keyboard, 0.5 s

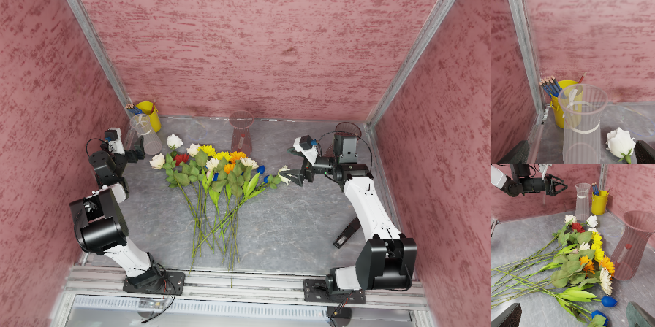R 139 716 467, -89 32 31, 33 2 94, 92. L -434 783 613, 8 7 99, 100 0 -8, 91. Camera 988, 0 84 54, 100 -1 0

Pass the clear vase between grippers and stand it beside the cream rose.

-
